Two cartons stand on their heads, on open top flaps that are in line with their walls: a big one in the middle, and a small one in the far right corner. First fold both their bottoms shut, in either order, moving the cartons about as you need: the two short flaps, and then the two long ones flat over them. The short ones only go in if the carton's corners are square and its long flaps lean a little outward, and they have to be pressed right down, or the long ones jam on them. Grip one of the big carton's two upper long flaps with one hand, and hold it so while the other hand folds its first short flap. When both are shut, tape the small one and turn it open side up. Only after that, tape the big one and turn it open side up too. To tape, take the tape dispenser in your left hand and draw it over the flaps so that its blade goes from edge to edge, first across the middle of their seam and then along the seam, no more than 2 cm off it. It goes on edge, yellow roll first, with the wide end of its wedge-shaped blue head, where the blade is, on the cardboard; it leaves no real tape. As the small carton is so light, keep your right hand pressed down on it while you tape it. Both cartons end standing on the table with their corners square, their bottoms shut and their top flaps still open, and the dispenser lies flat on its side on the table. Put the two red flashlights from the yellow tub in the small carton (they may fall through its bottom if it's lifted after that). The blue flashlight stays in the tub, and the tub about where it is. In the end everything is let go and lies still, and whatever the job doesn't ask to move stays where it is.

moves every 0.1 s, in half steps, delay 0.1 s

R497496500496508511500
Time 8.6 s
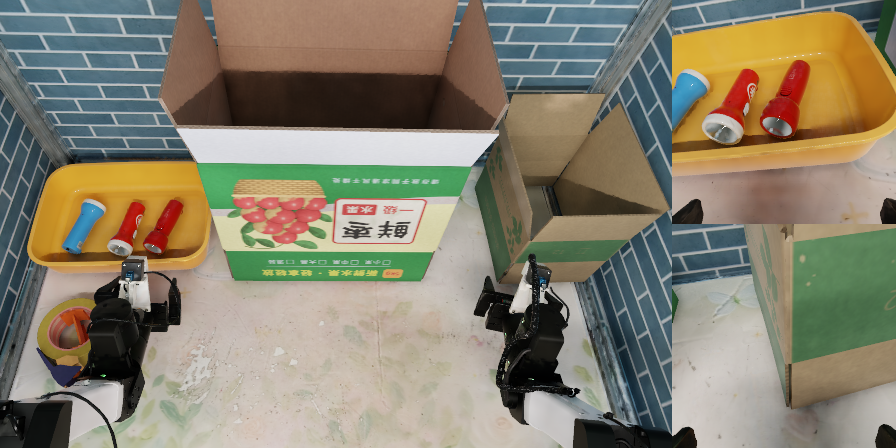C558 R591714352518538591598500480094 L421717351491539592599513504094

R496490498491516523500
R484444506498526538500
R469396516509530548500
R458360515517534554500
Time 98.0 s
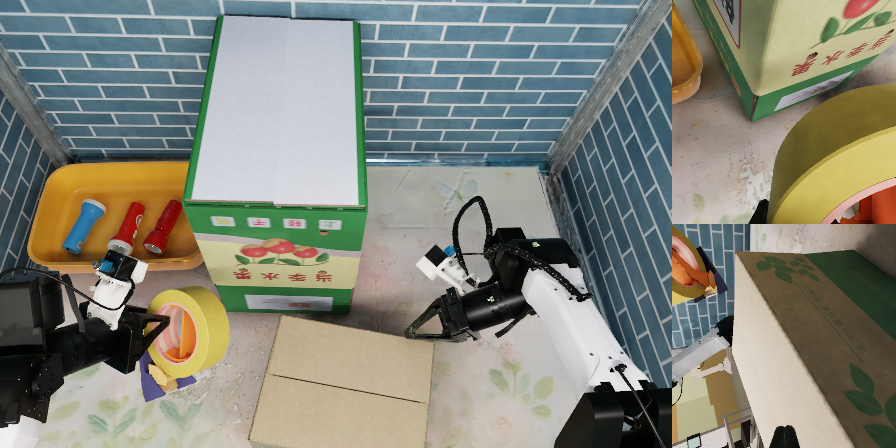C558 R534687317414548482545588517000 L446675318554563556582475449024

R500524516507502499500 L610348504578560471490
R502538512 L612354503575562471490
R504548505499502496500 L612360500572562471490
R510556497497500490500 L611364496572562471490
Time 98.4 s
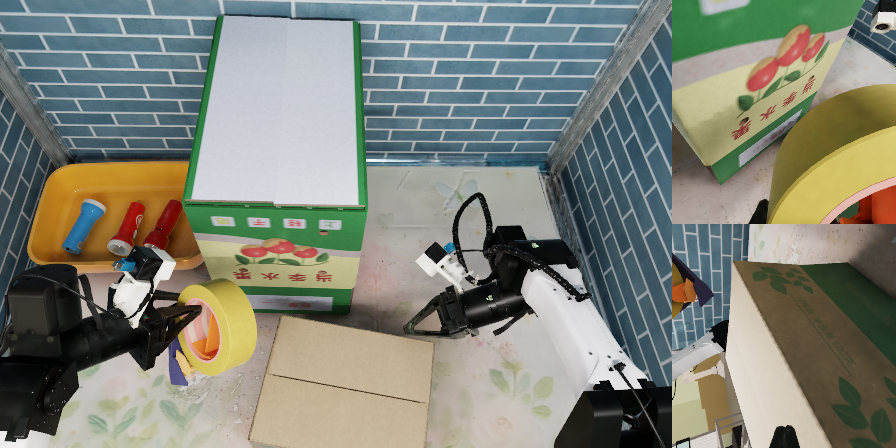C558 R534689319414548484545587520000 L459666319570547554568482429024

R516558494496500483500 L611370496572562471490
R518554493496498480500 L609376490572562471490
R519556492495496478500 L606374484574562470490
R525564489494496474500 L603376476576562470490
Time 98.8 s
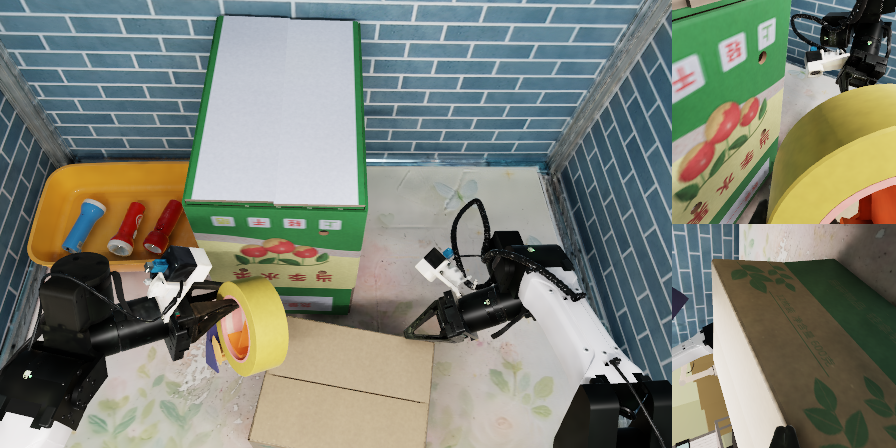C558 R535693319415550484547586519000 L476658319587528541544494410024

R528574487493494470500 L601378471578562469490
R531582487493494467500 L597382466581562469490
R534588485492492462500 L594386463582562468490
R534592485491492461500 L590388464585560468490
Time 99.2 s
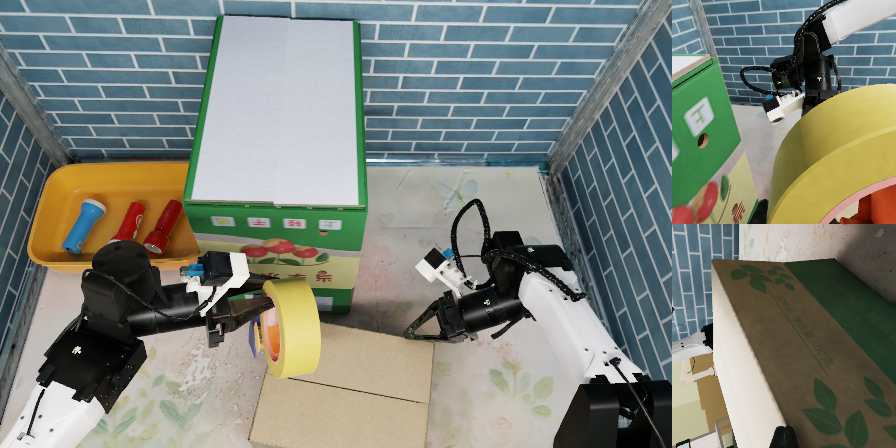C558 R535693319415550484547586519000 L490653318596514524522509403024

R536594483491492461500 L586386462588558465490
R534592482489492462500 L582406468584554466490
R535590479488492463500 L579420470581550466490
R532588476488492463500 L569444473571544469490
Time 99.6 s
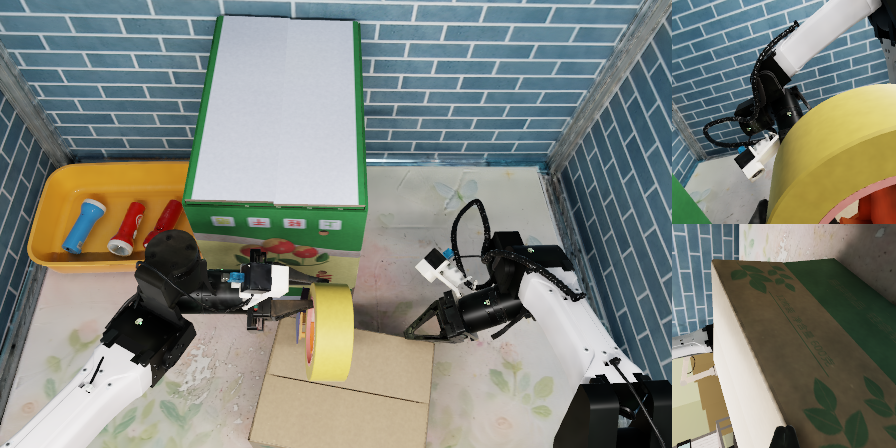C558 R535693319415550484547586518000 L505652317600503500499529404024

R531584474486490465500 L561460480561536473490
R531584474486490465500 L544458484550528476490
R532586476486490465500 L531448487543520477490
R532586479489490465500 L514434486539514478490
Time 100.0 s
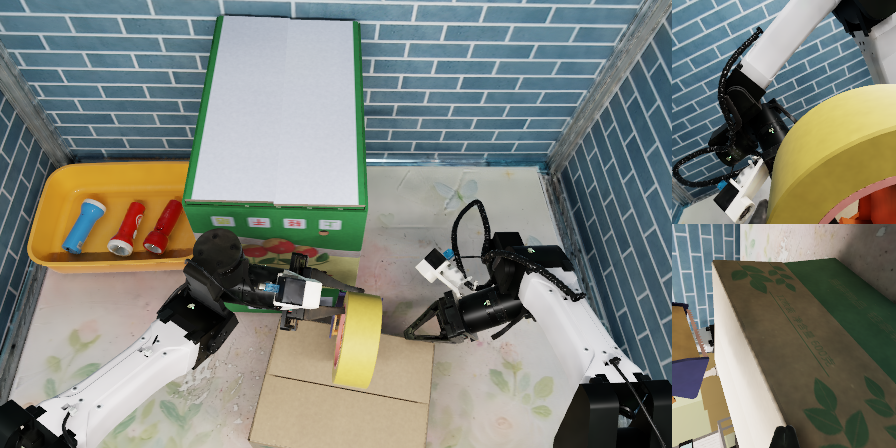C558 R535693318414549484546587517000 L516659317599499484486541410024

R532586479489490465500 L504426486536510480490
R532586479490490464500 L500426484531508481490
R532586479490490464500 L500430487530508483490
R532586479490490464500 L500434487528506484490
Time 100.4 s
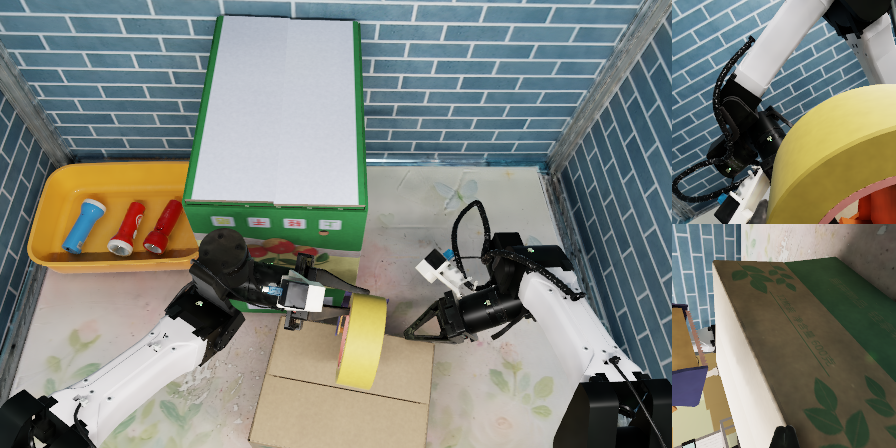C558 R535693318414549484546587517000 L516658316598498481484545412024

R533584477490490464500 L501436489526506484490
R533584477489490465500 L501444492524504485490
R533584477490490464500 L499460493517502489490
R530584477490490464500 L499480496509502495490
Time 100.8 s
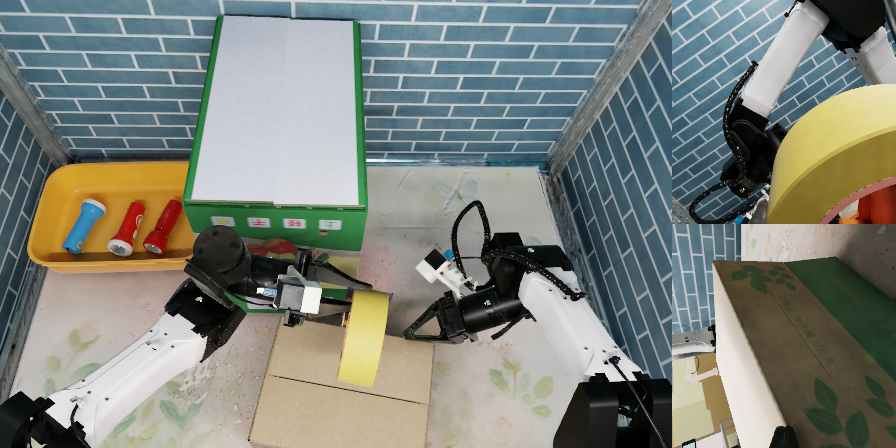C558 R535693318414549484546587517000 L516651315597494479485554417024

R530586477490490464500 L499492498
R532586479490490464500
R533584477490490464500
R533584477490490464500
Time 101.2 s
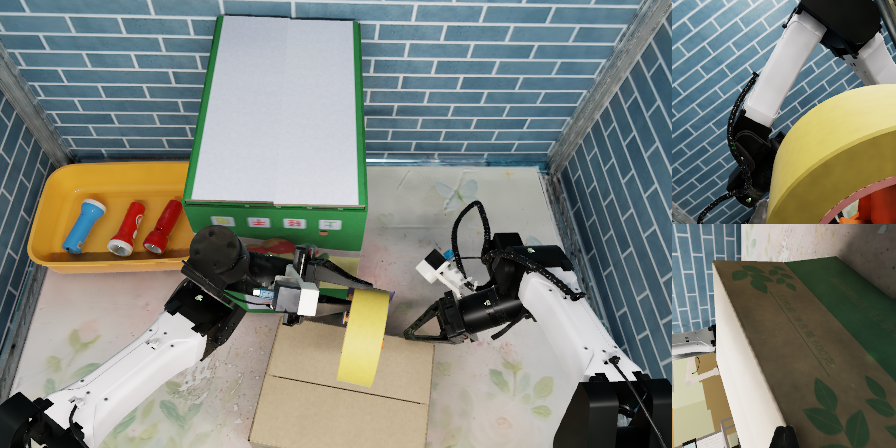C558 R535693318414548484546587516000 L516649315597493477485557419024

R533584477490490464500
R526566481491492471500 L500506503
R520546483494494477500 L498512501
R514518491498496486500 L498526501496498501490
R507490499504498492500 L499542498493498504490
R501472502506500498500 L497548500493498504490
R494458502505504503500 L498548501493498504490
R487466482501504507500 L498542501494498502490
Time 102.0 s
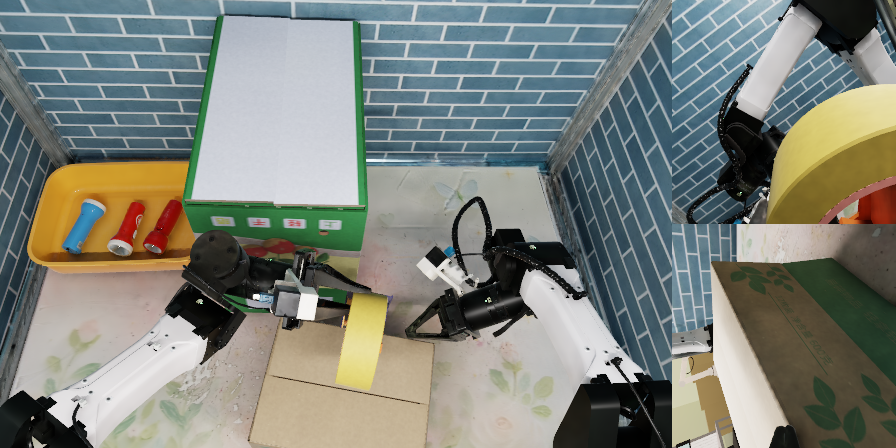C558 R535692319415551484548586518000 L516652314597493477485556419024

R481476461496504508500 L500542503
R484490459498502507500 L501546504494498502490
R483506464501500504500 L501548504494498502490
R493528480500498497500 L501550504493498504490
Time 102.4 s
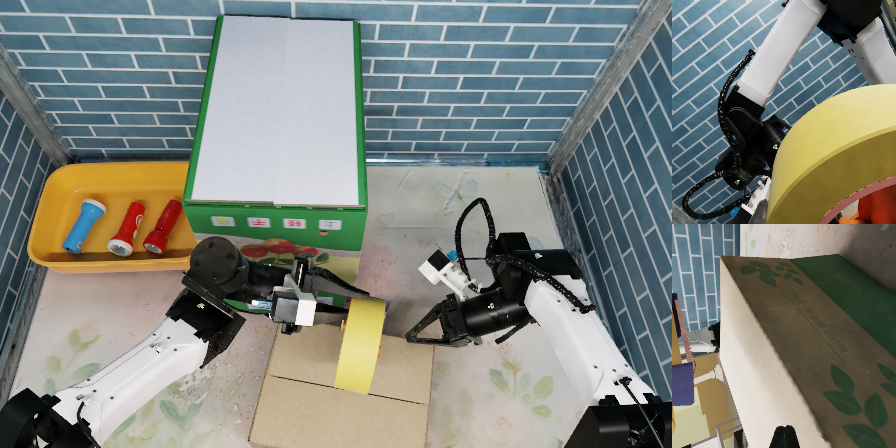C558 R535690315415551486549586517000 L516655314597493477485557419024

R504544486499496490500 L501548504493498504490
R511550488499496483500 L501546504493498504490
R515556490496494480500 L501544504493498504490
R518560487494494477500 L502536506493498504490
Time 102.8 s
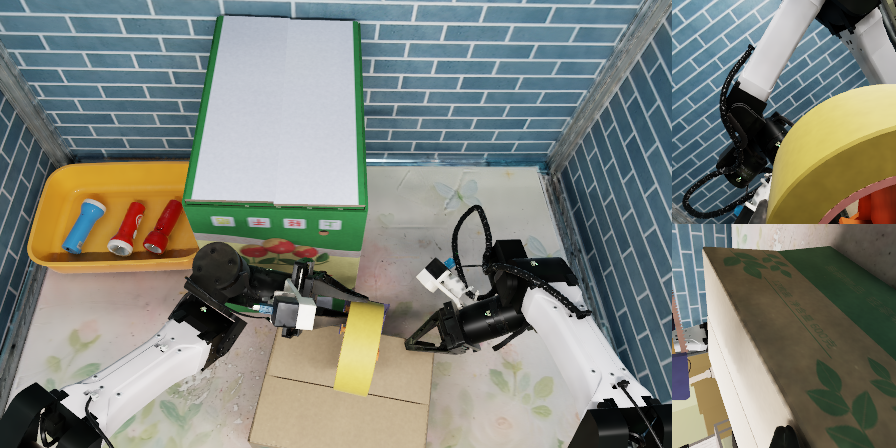C558 R535693314416553485550585517000 L516658314597493477485557419024

R521566482491494474500 L502526506494498502490
R523572478488494471500 L502516506496498501490
R526578475487492469500 L504510507497498500490
R526580475484492469500 L504510507
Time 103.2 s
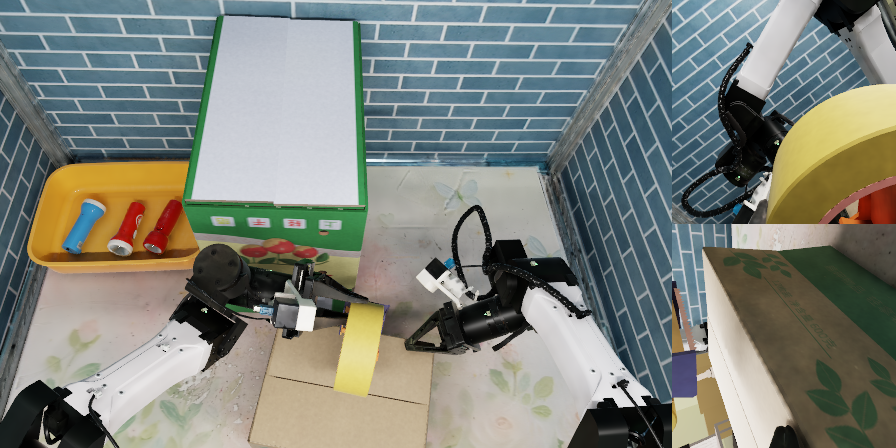C558 R535694314416552485550585517000 L516659314597493477485557419024

R526582475486492468500 L504512507
R526582475486492468500 L504512507
R526582475487492466500 L504512507
R526582475487492466500 L504512507
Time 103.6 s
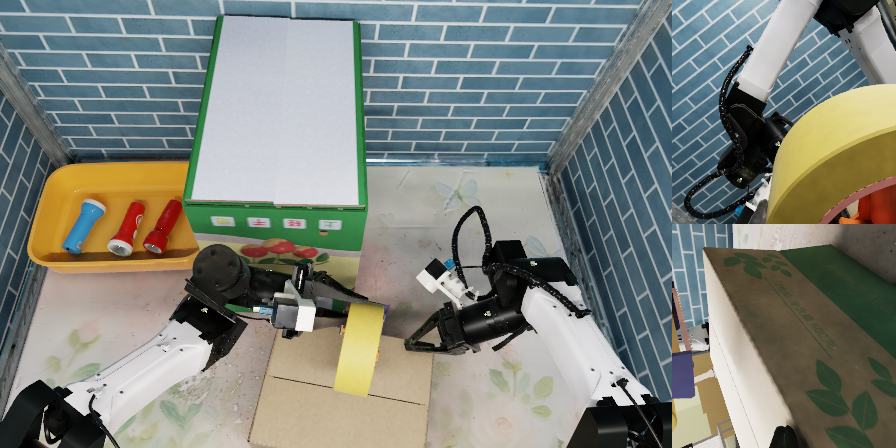C558 R535694314416552485550585515000 L516659314597493477485558420024

R526582475487492466500 L504514507
R526582475487492466500 L504512507
R526580475487492466500 L502508506
R528580477487490466500 L500504503
R528580477489490468500
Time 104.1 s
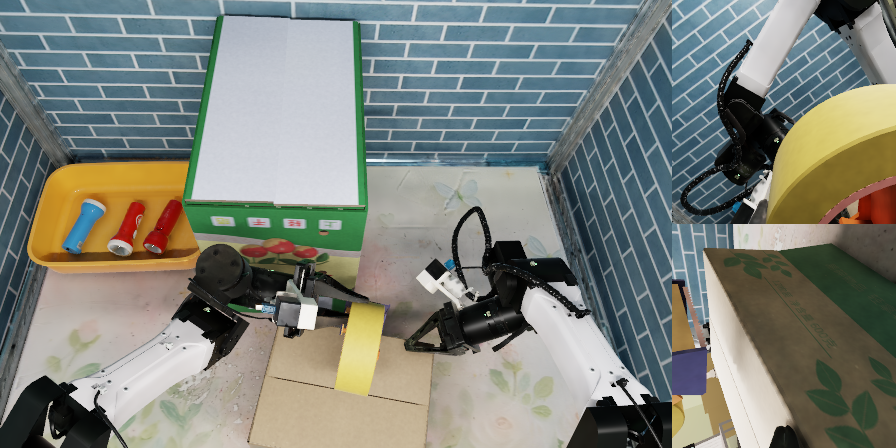C558 R535694314416552484550586515000 L516660314597493477485556419024

R528580477489490468500
R528580477490490466500
R528580477490490466500
R528580477492490465500
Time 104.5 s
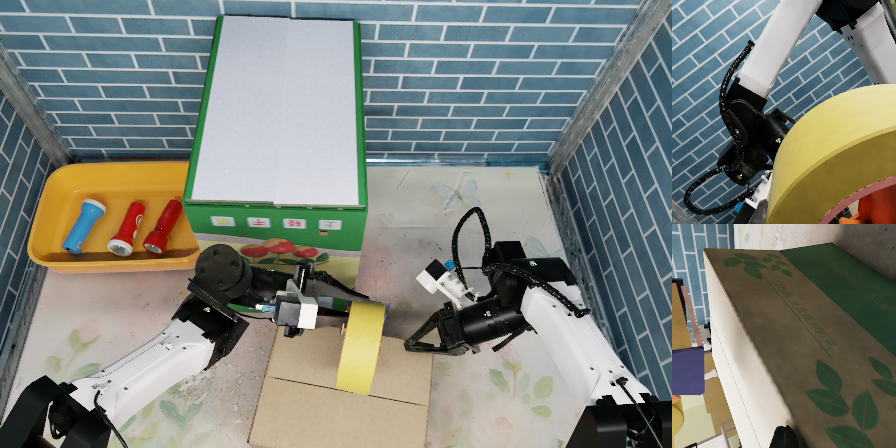C558 R535694314416551484549586514000 L516660315597493478486556419024

R528582477492490465500
R528580477490490466500 L494514500494500502490
R528580477490490466500 L489524499487500503490
R528580477490490466500 L487542500481498505490
R528580477490490466500 L486552502480500507490
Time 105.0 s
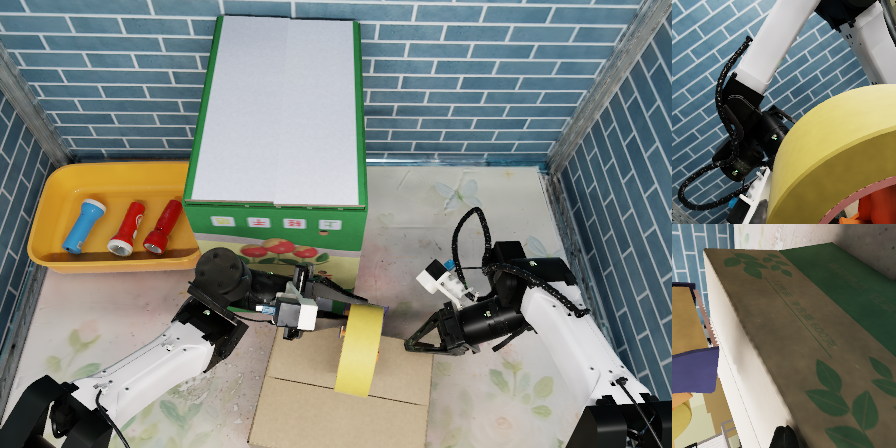C558 R535694314415551484549586514000 L515663314597493478485552416024

R528580477490490466500 L490556506478500508490
R528580477490490466500 L494556508478500511490
R528580477490490466500 L495556507477502514490
R528580477492490465500 L497564505470502517490
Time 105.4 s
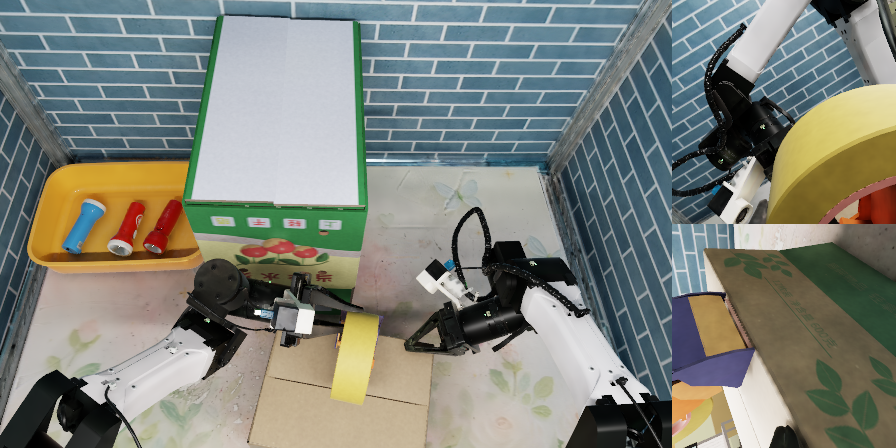C558 R535694314415551484549586514000 L515666313597493478485549414024

R528580477492490465500 L497556490471506519490
R528580477490490466500 L498550473471508519490
R528580477490490466500 L497552459470508520490
R528580477490490466500 L492556444470506520490
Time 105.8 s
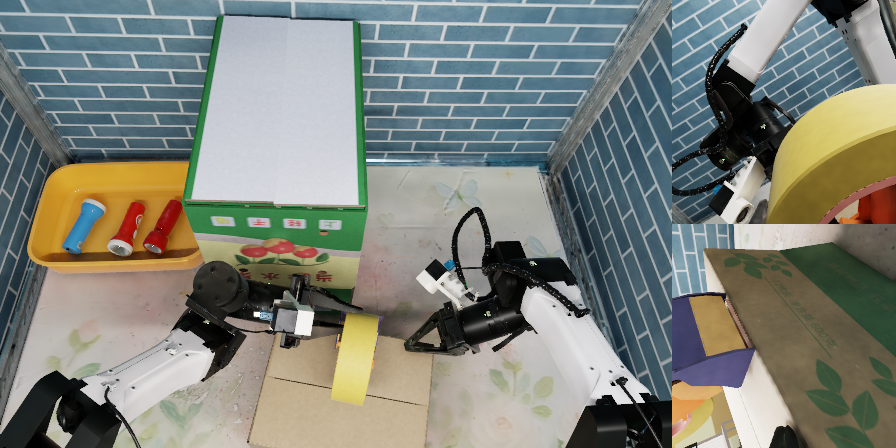C558 R535694314415551484549586514000 L515666313598492480486549414024

R528580477490490466500 L487560425468506521490
R528580477492490465500 L485562408467508523490
R528580477492490465500 L484564391464510525490
R528580477492490465500 L483568384462510526490
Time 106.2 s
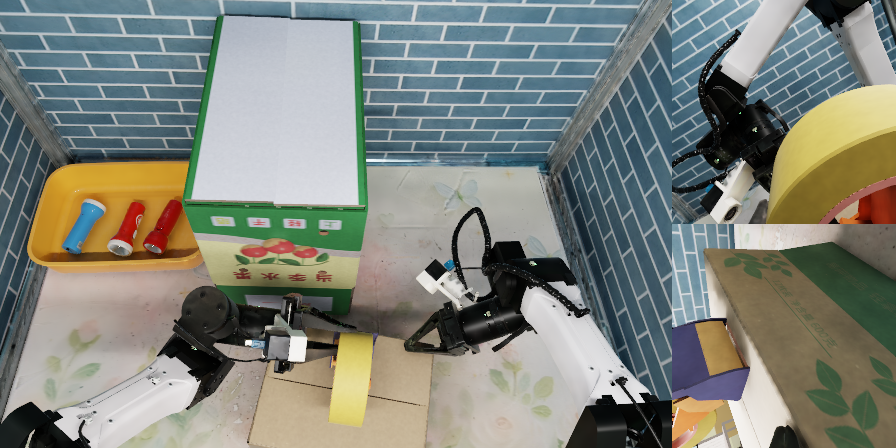C558 R535694314415551484549586514000 L512666304599492485491549413024

R529580478492490465500 L481572378461510528490
R528580477492490465500 L483576376459512529490
R529580478492490465500 L482578379459510532490
R529580478492490465500 L482582382459510535490
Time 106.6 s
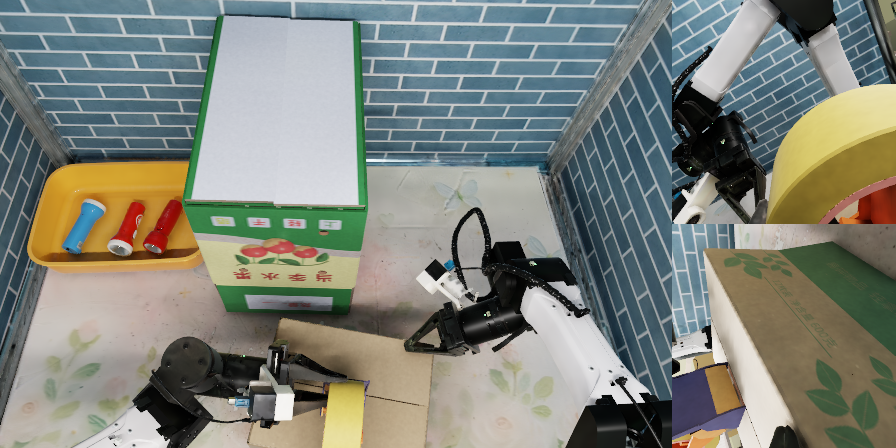C558 R535694314415551484549586514000 L509667288599492487493547412024

R529580478492490465500 L481582380460512533490
R529580478492490465500 L481580378462514532490
R529580478492490465500 L486574399466516531490
R529580478492490465500 L490568425472514529490
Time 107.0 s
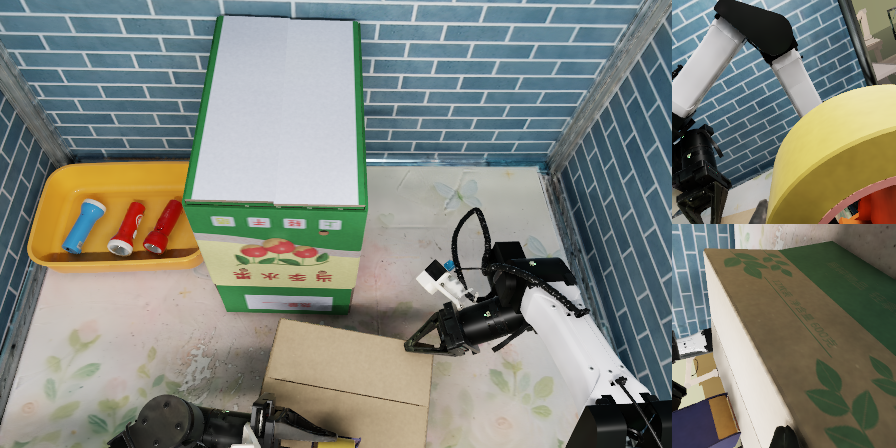C558 R535694314415551484549586513000 L505666268599491485491543410024

R529580478492490465500 L498530463481508521490
R529580478492490465500 L500480484494500508490
R529580478492490465500 L499414511508486491490
R529580478492490465500 L496370524517478480490
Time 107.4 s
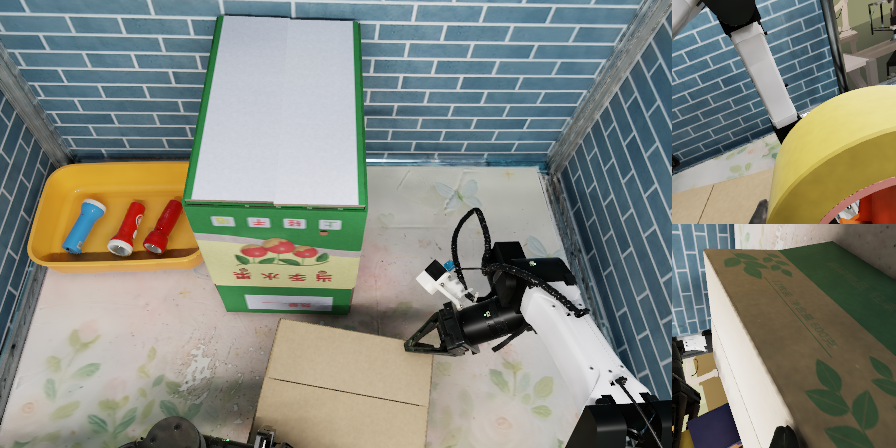C558 R535694314415551484549586513000 L505673263599503484484532407024

R529580478492490465500 L491380542520462480490
R529580478492490465500 L487412556517450486490
R529580478492490465500 L481452565513440494490
R529580478492490465500 L478468576513434497490
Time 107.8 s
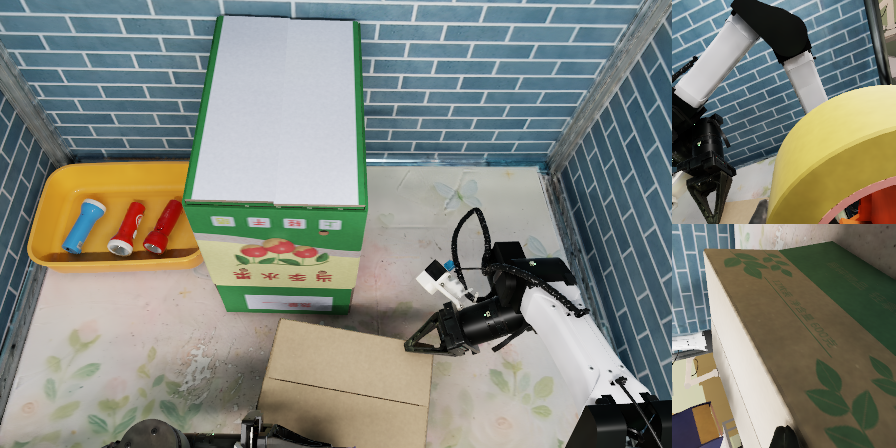C558 R535694314415551484549586513000 L505660269600497503504537407024

R529580478492490465500 L470462580515430496490
R529580478492490465500 L463450580516430492490
R529580478492490465500 L460446577516430492490
R529580478492490465500 L459444576516430492490
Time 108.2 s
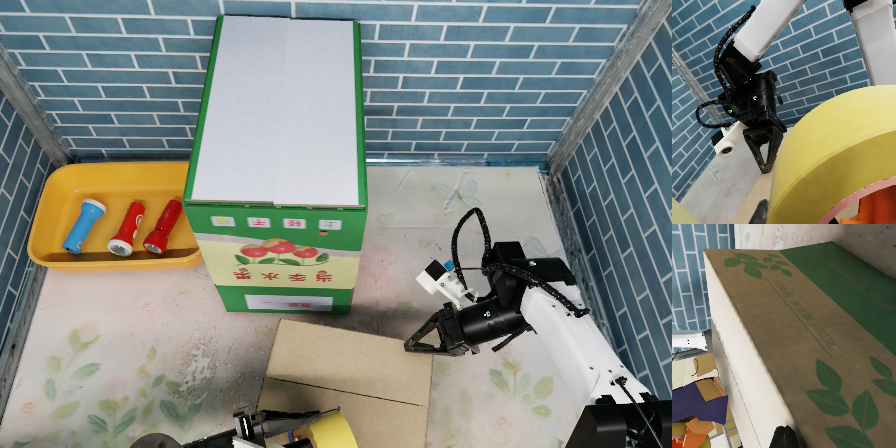C558 R535694314415551484549586513000 L502664280594504535531541414024

R529580478492490465500 L458438572516430492490
R529580478492490465500 L456432568515430490490
R529580478492490465500 L452426564515430487490
R529580478492490465500 L445422562514430486490
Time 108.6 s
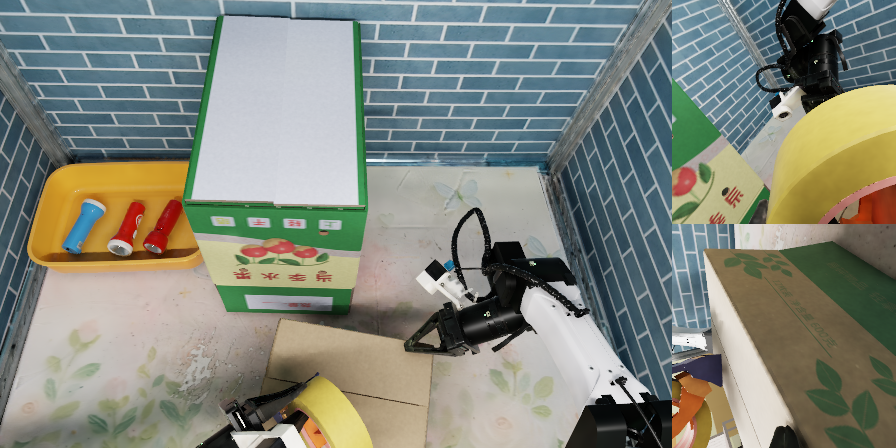C558 R535694314415551484549586513000 L498665289577507564554547430024

R529580478492490465500 L443420556514432483490
R529580478492490465500 L443416550513432478490
R529580478492490465500 L448424544512436480490
R529580478492490465500 L454436539510438481490
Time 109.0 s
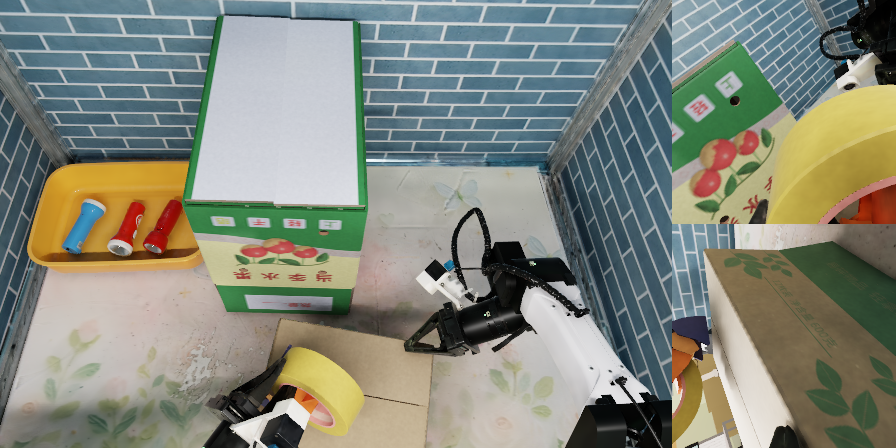C558 R535694314415551484549586513000 L491664297551505586571553454024

R529580478492490465500 L463448531508448485490
R529580478492490465500 L471458524508456488490
R529580478492490465500 L483460514505472488490
R529580478492490465500 L494458508504482486490
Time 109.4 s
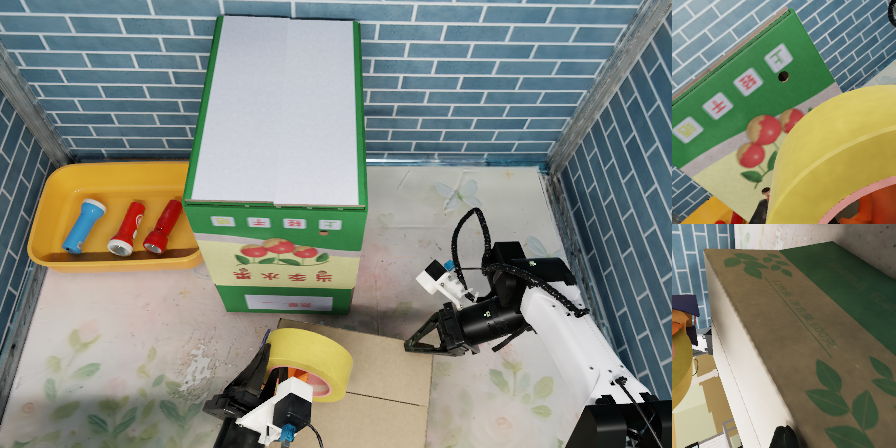C558 R535694314415551484549586513000 L486664303524503597579557478024

R529580478492490465500 L500456503506492485490
R529580478492490465500 L503456500504498483490
R529580478492490465500 L504460499506502485490
R529580478492490465500 L507462499504504486490
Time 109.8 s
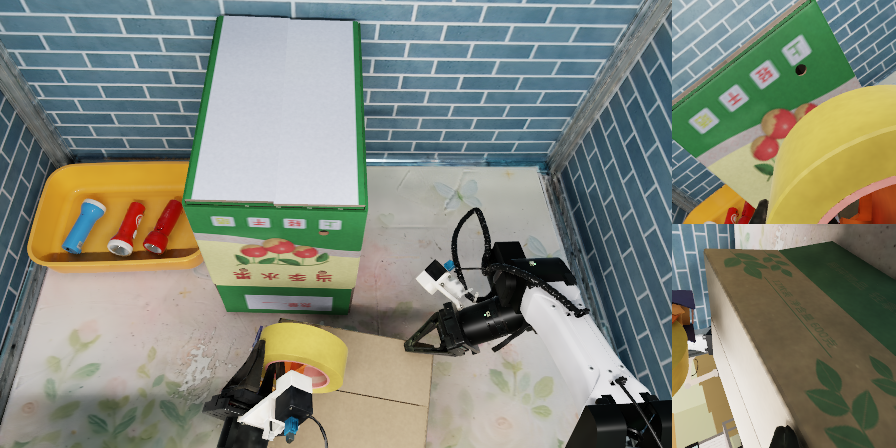C558 R535694314415551484549586513000 L485662303519502598581556483024

R529580478492490465500 L509464498504504486490
R529580478492490465500 L509468498504504489490
R529580478492490465500 L509476498502504493490
R529580478492490465500 L507490499
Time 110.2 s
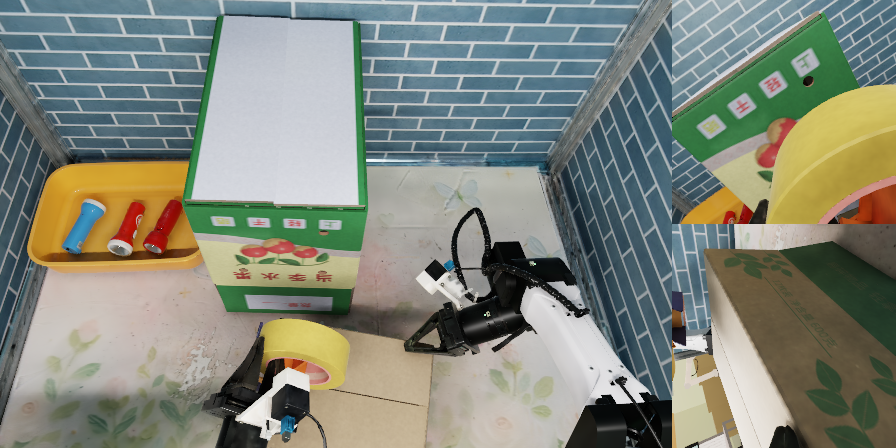C558 R535694314415551484549586513000 L485659303519500598584552483024

R529580478492490465500 L506500500
R529580478492490465500 L504504499
R529580478492490465500 L504506499
R529580478492490465500 L503506500
R529580478492490465500 L503506500
R529580478492490465500 L503504500
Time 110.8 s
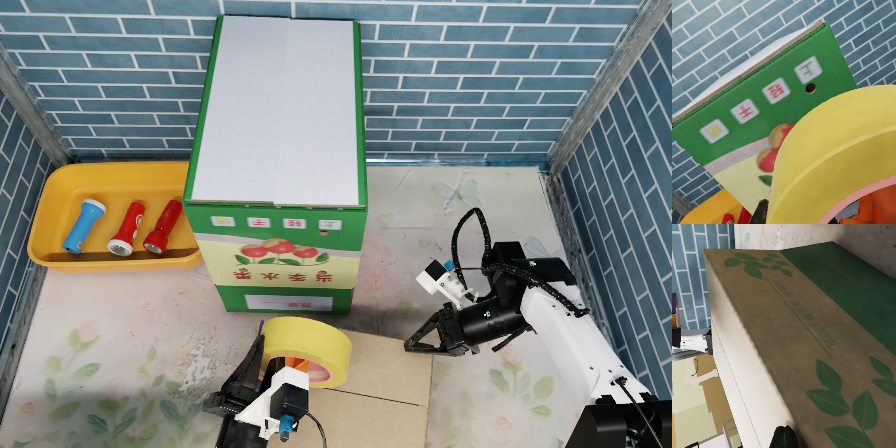C558 R535694314415551484549586513000 L486657303520499598584551483024

R529580478492490465500 L500504500
R529580478492490465500 L500504500
R529580478492490465500
R529580478492490465500
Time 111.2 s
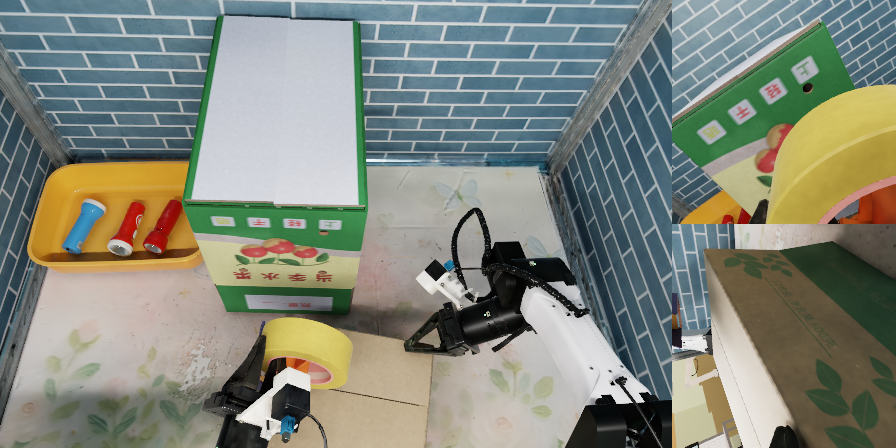C558 R535694314415551484549586513000 L486658303521500598584552483024

R529580478492490465500
R529580478492490465500
R529580478492490465500
R529580478492490465500 L497520500
R529580478492490465500 L495538497
R529580478492490465500 L495562494
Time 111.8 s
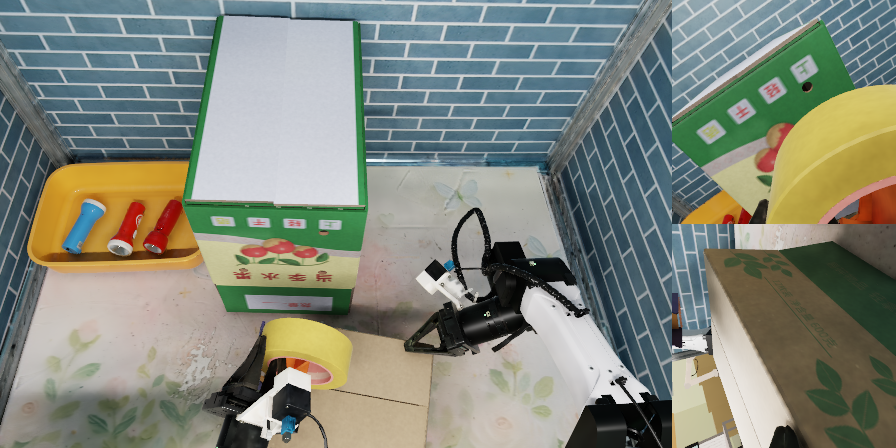C558 R535694314415551484549586513000 L486659303521500598584552482024

R529580478492490465500 L496578493498500504490
R529580478492490465500 L498566494498498504490
R529580478492490465500 L497550497498498504490
R529580478492490465500 L496542498
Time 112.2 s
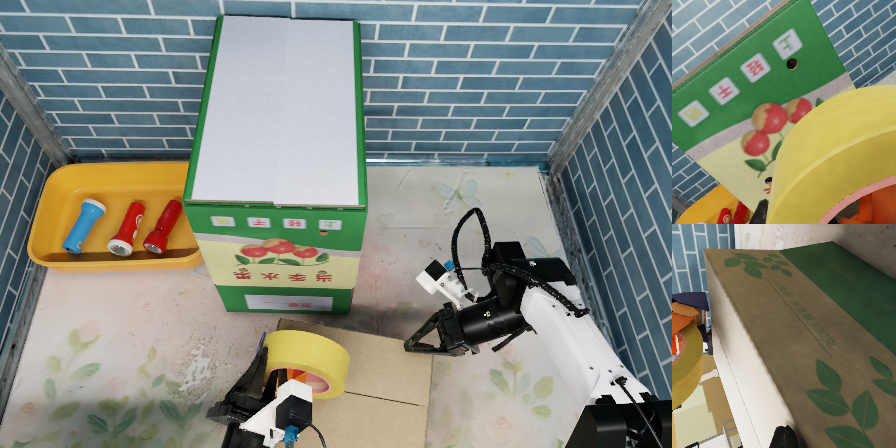C558 R535694314415551484549586513000 L485666302520500598583554483024

R529580478492490465500 L499548498496500508490
R529580478492490465500 L515532496497504503490
R529580478492490465500 L527518495497506497490
R529580478492490465500 L545512491498508494490
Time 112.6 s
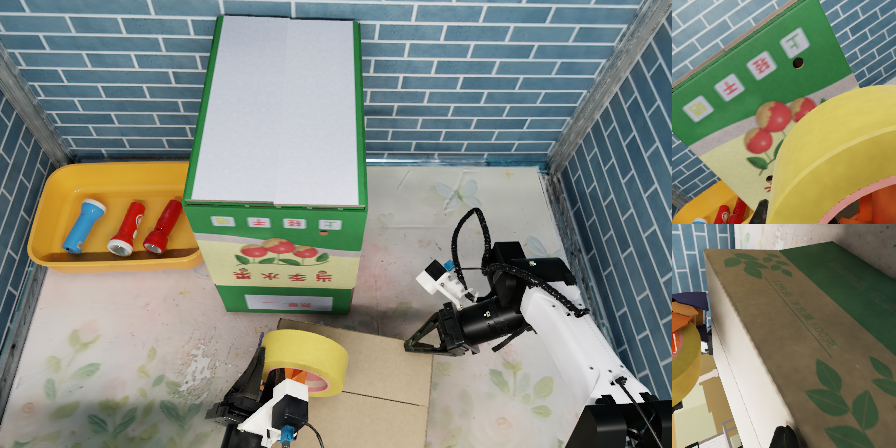C558 R535694314415551484549586513000 L485666302519499598584552484024

R529580478492490465500 L563508489498510491490
R529580478492490465500 L584508482497512490490
R529580478492490465500 L600510476497514487490
R529580478492490465500 L616514473497518484490
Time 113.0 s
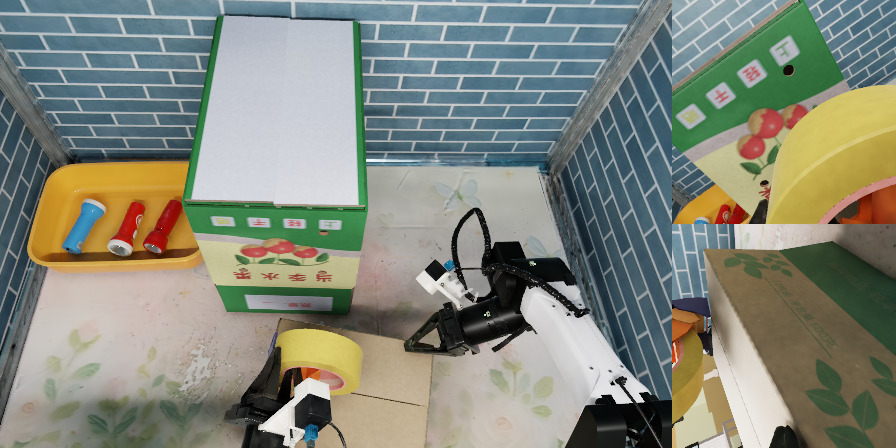C558 R535694314415551484549586513000 L495667301518500598583553485024

R529580478492490465500 L617512475496514483490
R529580478492490465500 L622512474496514483490
R529580478492490465500 L626514473495516481490
R529580478492490465500 L625518471495516481490
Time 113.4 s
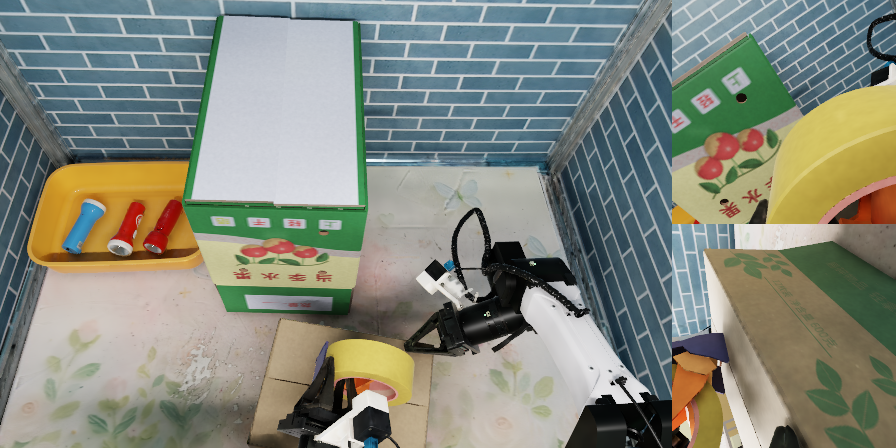C558 R535694314415551484549586513000 L510666299520500598584551483025

R529580478492490465500 L625520471493518480490
R529580478492490465500 L629528470492522481490
R529580478492490465500 L633536469490524485490
R529580478492490465500 L636540469487526485490
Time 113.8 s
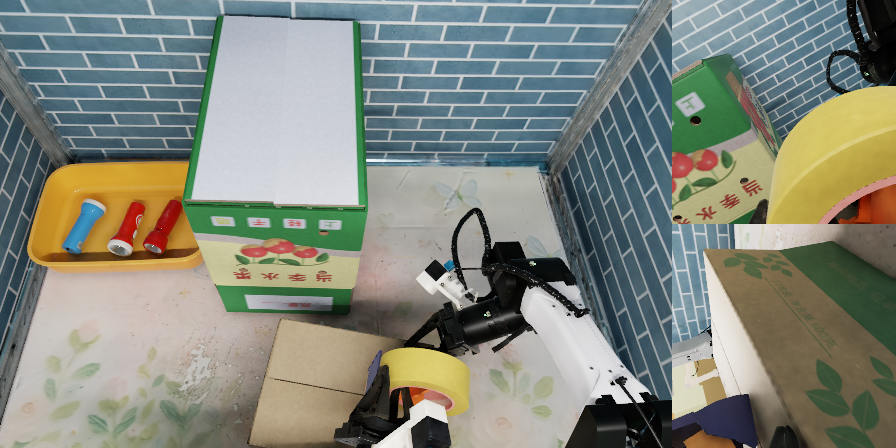C558 R535694314415551484549586513000 L528666296523499597588543480025

R529580478492490465500 L639544470487528485490
R529580478492490465500 L619544474487526487490
R529580478492490465500 L599542477488524492490
R529580478492490465500 L554516486492516496490
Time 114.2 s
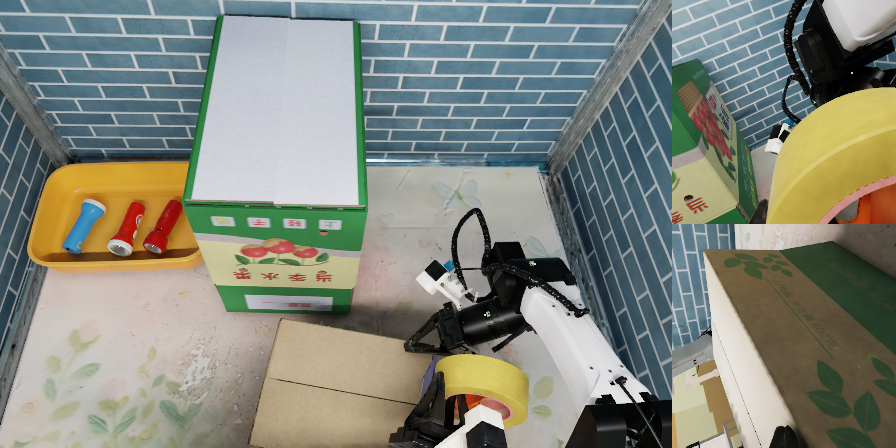C558 R535694313415550483549586512000 L545665295528500596590534473025

R529580481495490465500 L525490492493510495490
R530580483495490465500 L489482496490508498490
R530580483495490465500 L462474501486506499490
R530580483495490465500 L406474503476504502490
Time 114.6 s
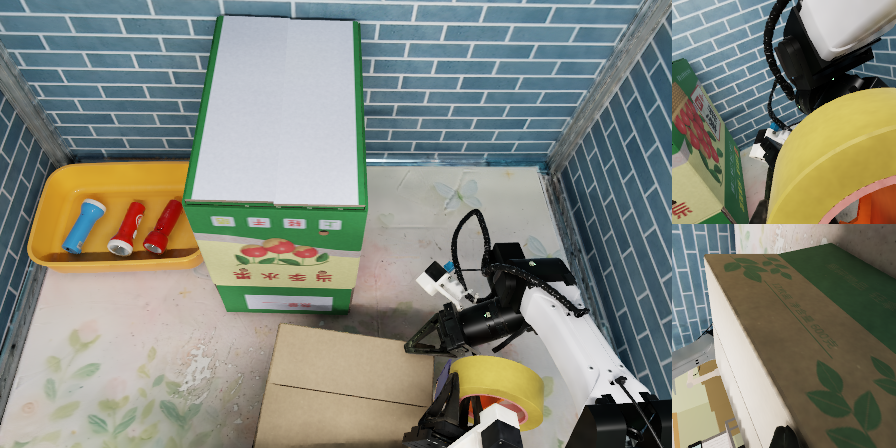C558 R535694313415550483549586512000 L548666294532505594588534468024

R530580483495490465500 L361466502467502499490
R530580483496490464500 L323470510464496501490
R530580483496490464500 L312486522464490501490
R530580483496490464500 L321508538461486504490
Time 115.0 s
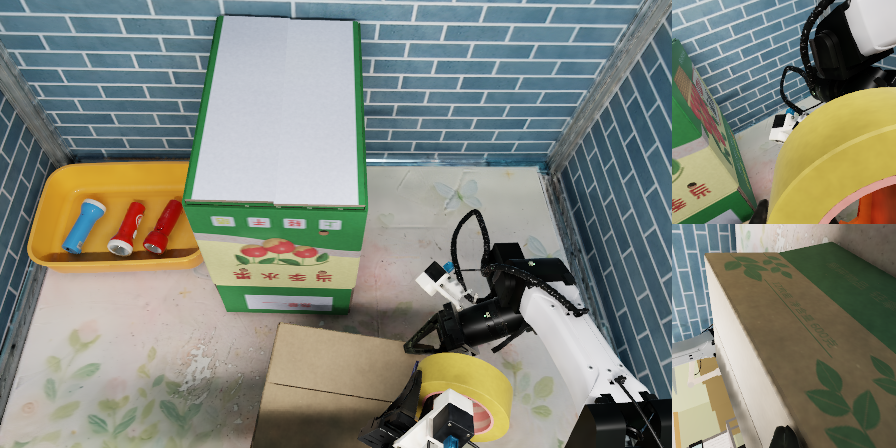C558 R534694313415550483549587512000 L528656294537518591588523459024

R530580483496490464500 L328528547461484509490
R530580483496490464500 L334538551459482511490
R530580483496490464500 L337540548458482509490
R530580483496490464500 L337542542458482506490
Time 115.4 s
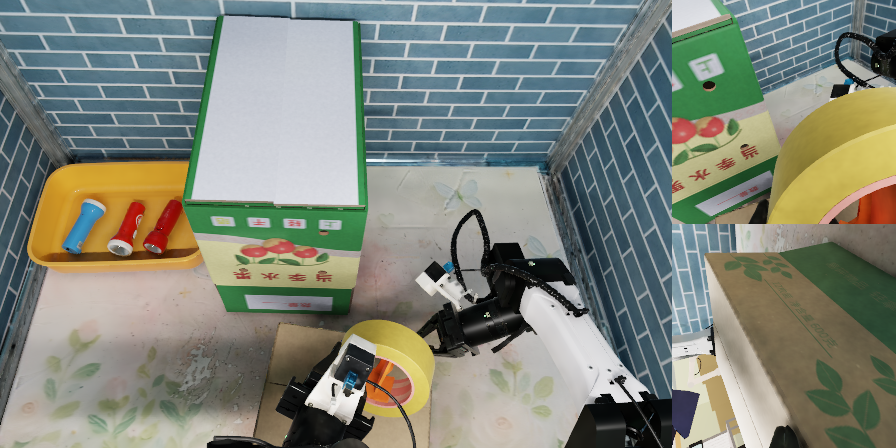C558 R534694313415550483549587512000 L507656301532534589591516462024

R530580483496490464500 L341542537457482505490
R530580483496490464500 L344548529456480503490
R530580483496490464500 L349554522454482504490
R530580483496490464500 L357564513453482503490
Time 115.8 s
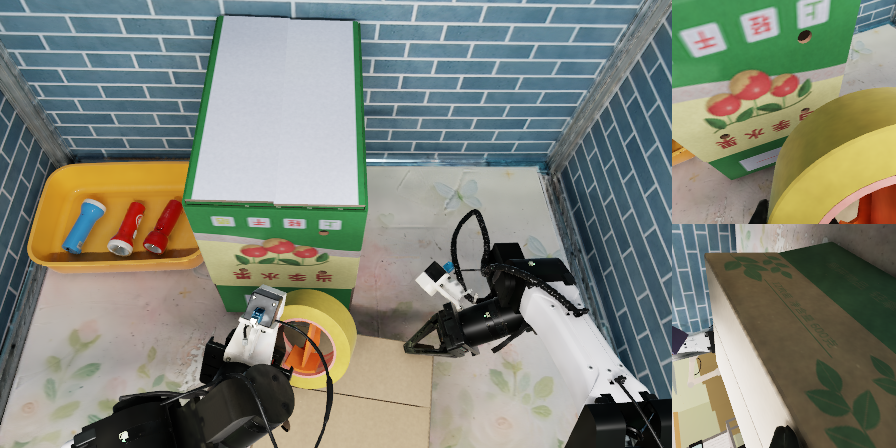C558 R534694313415550483549587512000 L482659310522552583595507470024

R530580483496490464500 L362570506453484503490
R530580483496490464500 L369580500452484501490
R530580483496490464500 L377586496452484501490
R530580483496490464500 L387602496447482502490
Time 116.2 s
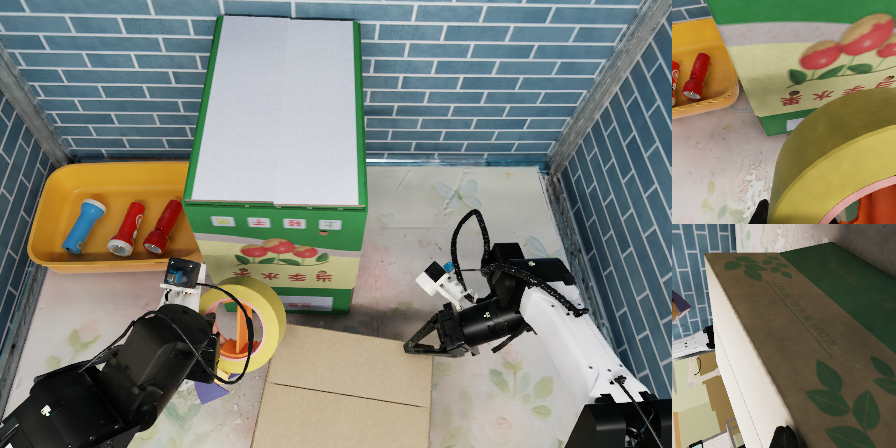C558 R534694313415550483549587512000 L458666314512569572599499485024

R530580483496490464500 L394612498444482502490
R530580483496490464500 L398618497446482501490
R530580483496490464500 L399622498445482499490
R530580483496490464500 L400620493446482498490
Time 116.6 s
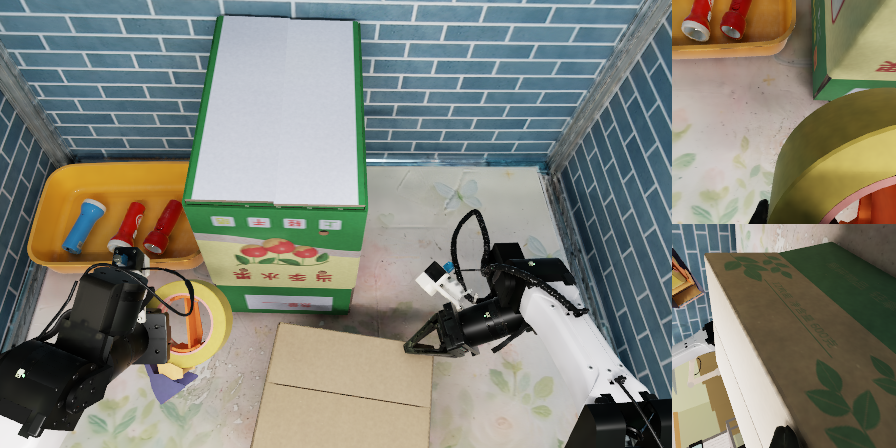C558 R534694313415550483549587512000 L436682317499586551600497507024

R530580483496490464500 L400614493448482497490
R530580483496490464500 L397608492451484494490
R530580483496490464500 L396602494454484494490
R530580483496490464500 L389594499458484493490
